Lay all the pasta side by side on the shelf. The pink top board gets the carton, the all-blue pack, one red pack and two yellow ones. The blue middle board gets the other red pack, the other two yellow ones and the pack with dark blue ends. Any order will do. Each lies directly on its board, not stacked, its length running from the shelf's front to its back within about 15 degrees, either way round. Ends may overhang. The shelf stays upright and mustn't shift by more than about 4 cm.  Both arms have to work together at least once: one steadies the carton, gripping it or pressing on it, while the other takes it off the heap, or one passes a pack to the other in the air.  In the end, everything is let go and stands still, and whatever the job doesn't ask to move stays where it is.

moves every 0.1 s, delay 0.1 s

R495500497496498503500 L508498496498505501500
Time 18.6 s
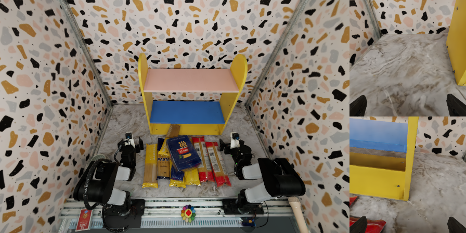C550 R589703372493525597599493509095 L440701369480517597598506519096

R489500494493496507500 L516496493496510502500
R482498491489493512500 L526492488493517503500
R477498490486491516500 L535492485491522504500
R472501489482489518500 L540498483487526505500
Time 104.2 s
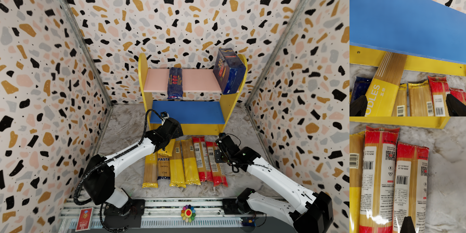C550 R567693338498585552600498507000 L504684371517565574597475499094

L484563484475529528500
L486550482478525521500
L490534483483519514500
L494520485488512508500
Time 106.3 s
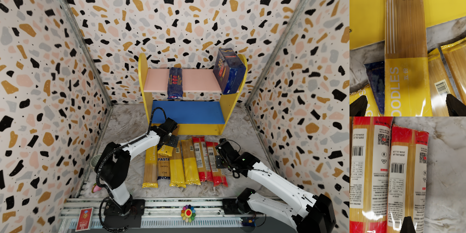C550 R571704330501588547600496506000 L497703364515586548596499473094

R503505497500505502500
R499499502501504502500
R500499501500503501500
hold
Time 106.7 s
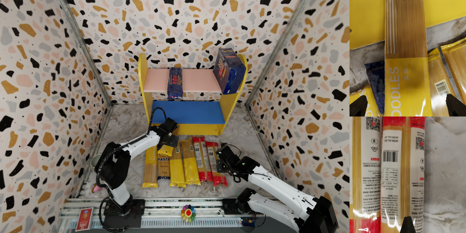C550 R571706329501589547600498503000 L497703364515586548596499473094

hold
hold
R500500500500501500540
R500500500500501500540
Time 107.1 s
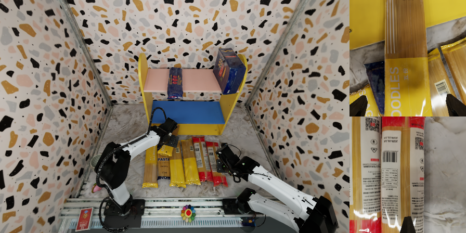C550 R571706329501589546600498501014 L497703364515586548596499473094

R500500500500500500540
R500500500500500500540
R500500500500500500540
R500499500500500500528
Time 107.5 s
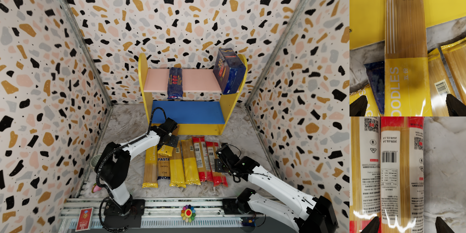C550 R571706329501589547600498501082 L497703364515586548596499473094

R500500500500500500513
R500500500500500500505
hold
hold
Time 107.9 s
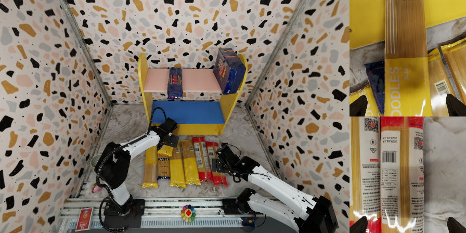C550 R571706329502589546600498501094 L497703365515586548596499473094

hold
R500503501
R500506501
R499515503
R499524504
R499534506
R498538509
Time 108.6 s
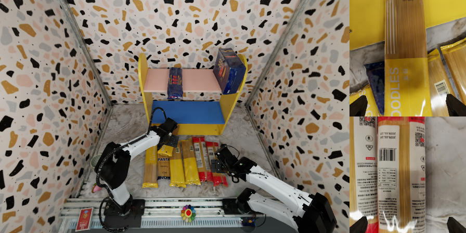C550 R571712329503589545600496501094 L497703365515586548596499473094

R496531512
R495523513503499502500
R499514510503499501500
R502510505
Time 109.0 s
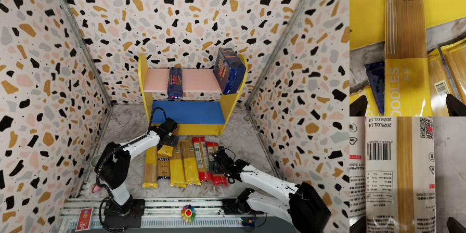C550 R571720332504589546600496499094 L497703365515586548596499473094

R509508502
R516507500
R515505499
R516504497
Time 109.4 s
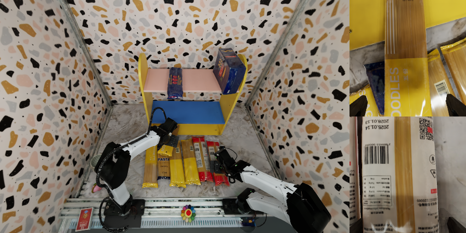C550 R574721333502588547600498498094 L497703365515586548596499473094

R514504496498496499500
R515504496498497499500
R513504496499497499500
R505504495498497499500
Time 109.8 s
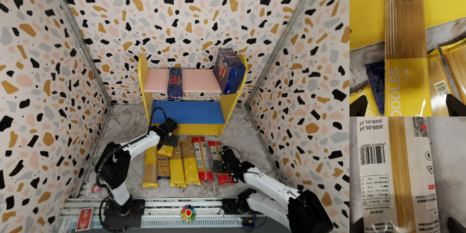C550 R578721334502588547600499499094 L497703365515586549596499473094

R499504495498497499500
R495504495498498500500
R493504495
R494503497
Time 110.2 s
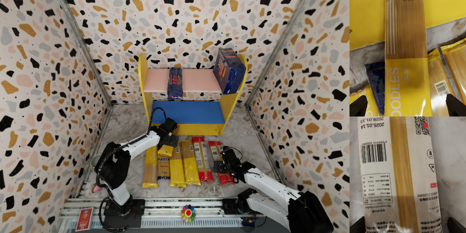C550 R577722333501588547600498501094 L497703365515586549596499473094

R497502498
hold
hold
hold
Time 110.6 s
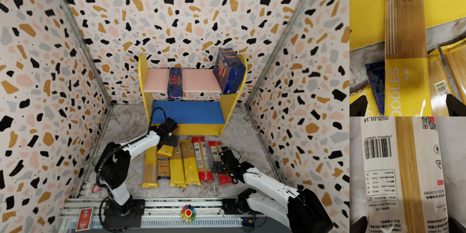C550 R577722332502589546600498500094 L497703365515586549596499473094

R499501500500494500500
R499501500500488500500
R499503500500488500500
R498504499500491501500
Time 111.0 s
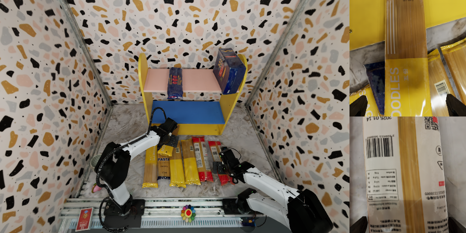C550 R577722333500589546600497505094 L497703365515586549596499473094

R497507498500493501500
R498509498500495501500
R498509498499496501500
R499509498498497501500
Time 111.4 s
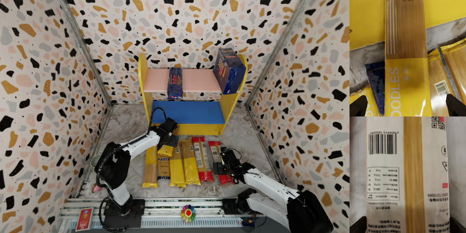C550 R577723332499589546600497509094 L497703365515586549596499473094

R499508498498498501500
R500508496497498500500
R501508495497498500460
R501508494497498500460
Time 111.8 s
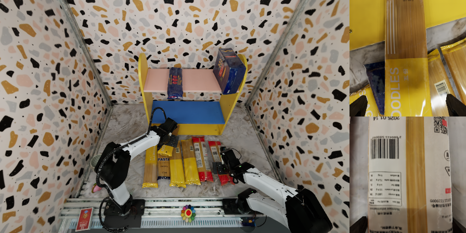C550 R576723333498588547600498509079 L497703365515586549596499473094

R501508493497498500460
R502508493497498499460
R502507493497498499460
R502507493497498499460
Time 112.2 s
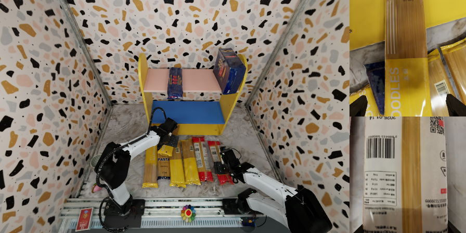C550 R576723333497588547600498509077 L497703365515586549596499473094

R502507493497498499490
R502507493497498499490
R502507493497498499490
R502507493497498499490
R502507493497498499490
R502507493497498499490
R502507493497498499490
R502507493497498499490
R502507493497498499490
R502507493497498499490
R502507493497498499490
R503507493497499499490
R503507493497499499490
R503507493497499499490
R502507493497498499490
R502507493497498499490
R502507493497499499490
R501502496498499499490
R500498499499499500490
R500492499
R499486499
R499487499
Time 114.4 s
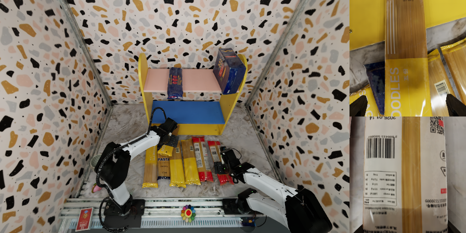C550 R577723333498588547599497511077 L497703365515586549596499473094

R498487500
R497488503
R497489504
R497488504
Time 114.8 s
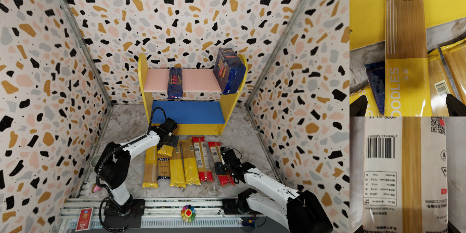C550 R577723332498589545599497511077 L497703365515586549596499473094

R497489505
R496489505
R496491507503500502490
R496492508504500502490
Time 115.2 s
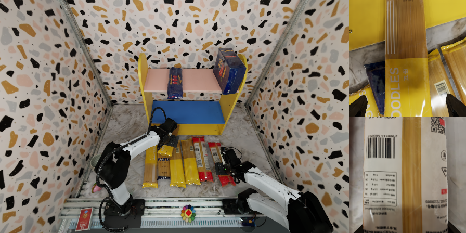C550 R577722331498590543599497511077 L497703365515586549596499473094

R496493508504500502490
R496493509504500502490
R496493509504500502490
R497494509504500501490
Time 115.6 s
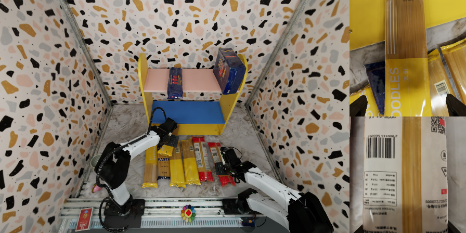C550 R577722331497591542599498512077 L497703365515586549596499473094

R498494509505500501490
R499495508504501500490
R499495508504501500490
R499495507504501500490
R499496506504500500490
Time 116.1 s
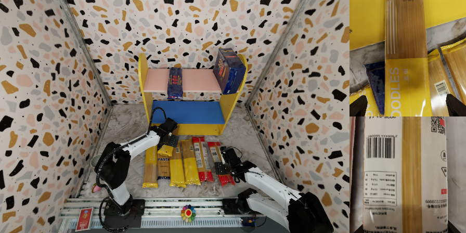C550 R576721332496590544599498512077 L497703365515586549596499473094

R500498504
R501499502
hold
hold
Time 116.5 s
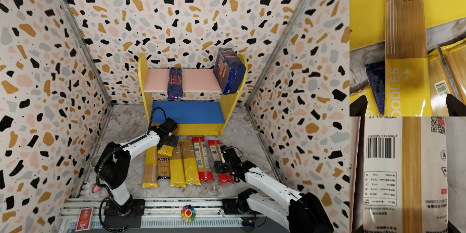C550 R576720333496589546599498511077 L497703365515586549596499473094

R501502498
R501502498
R501502498
R501502498
R501503498
R501503498
R500502498
R500490498 L501514503
R499478499 L502527505500499500500
R496464502500502500490 L502535505
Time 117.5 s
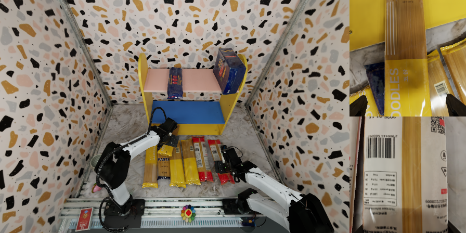C550 R576719333496589546599498511077 L498703366516585550596498473094

R492454507502503500490 L499541502
R491457507502504500490 L498535501
R491461505501505500490 L499528502
R492463503500507499490 L498525503
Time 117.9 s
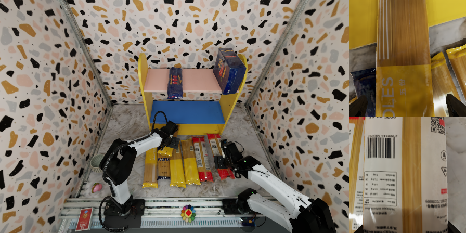C550 R572705337495586551599499511077 L499712367515586550596498473094

R493466503500507498490 L497525502
R492463506501508499490 L497523499
R492461507502508499490 L498519497
R494463507502508498490 L498516495
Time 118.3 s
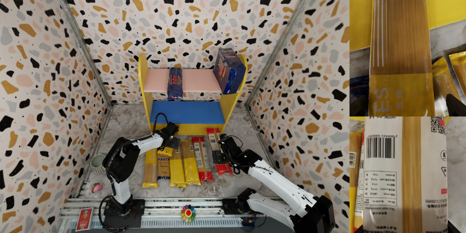C550 R568693339496584554600499508077 L500715369516585550596498474094

R494465507502508498490 L503516493498498501500
R496470506502508498490 L507516491498497502500
R501480503500507497490 L506516491497497502500
R504489501500506497490 L510515490497496501500
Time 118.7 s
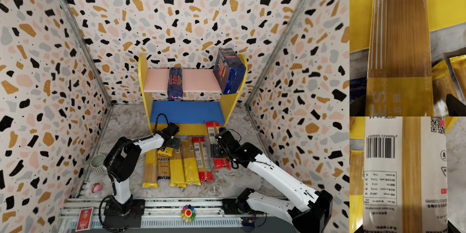C550 R563683342497582557600500504077 L501716369513584553597500476094

R506495499499505497490 L515516488496496500500
R506497499499504497490 L519517487495496499500
R504497500500503498490 L521518486494497499500
R503496501500503498490 L518517485493499498500
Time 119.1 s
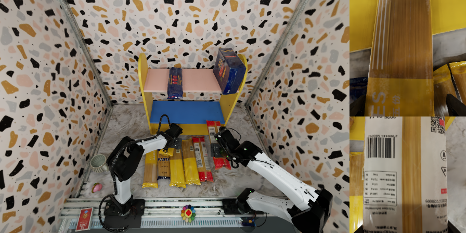C550 R564683342499583556600499503077 L503716370508583556598502482095

R503495501501503498490 L510517486493500498500
R503495501501503498490 L502516487493500499500
R502496501 L499516488493501499500
R502498501 L498518488493501499500
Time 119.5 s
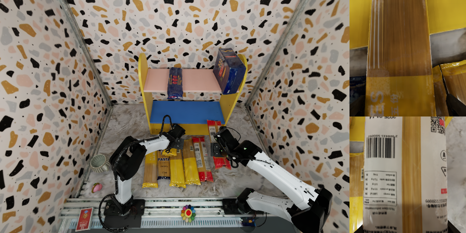C550 R565682342502582557600498500077 L505717369509583556599501483095

L497520488493501499500
L497522487493501500500
L497524487492502501500
L497523487492502501500
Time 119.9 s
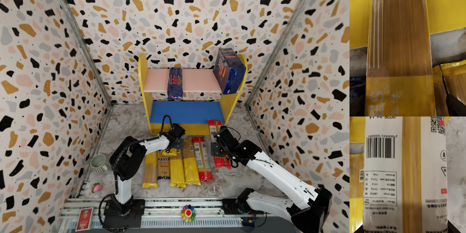C550 R565682342503582556600497500077 L505717369509583556599501483095

L497523487492502501500
L497522487492502501460
L497522486492502501460
L499522486492502501460
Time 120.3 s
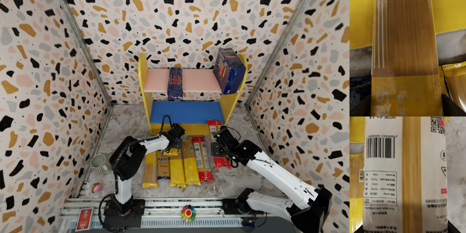C550 R565682342503582556600497500077 L505717370509583555599500484080

L498521486492502501460
L497520487492502501460
L497520487492502501490
L498520486492502502490
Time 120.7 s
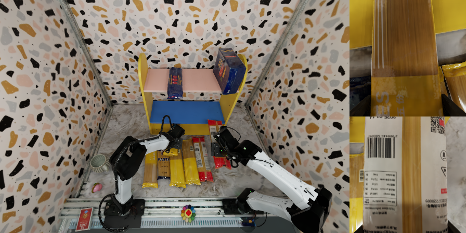C550 R565682342503583556600497500077 L505717370509583556599500484080

L498520486492502502490
L498520486492502501490
L497520487492502501490
L498520486492502501490
L498520486492502502490
L498520486492502502490
L498520486492502502490
L497520487492502502490
L497520487492502502490
L497520487492502502490
L498520486492502501490
L497520487492502501490
L497520487492502502490
L500500500500500500490
L500500500
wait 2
L500501499500500500514
L500501499500500500507
L500501499500500500505
L498498502
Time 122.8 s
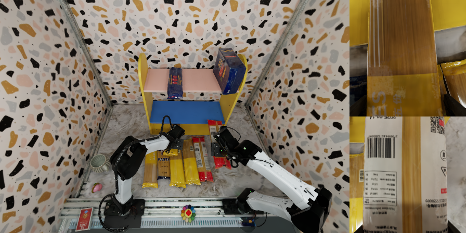C550 R565682342503583556600497500077 L505718369510583554599499483087

L499497502
L499497501
L499497501
L503497501500498500500
L508497500500496499500
L511497500500493499500
L514497499500492500500
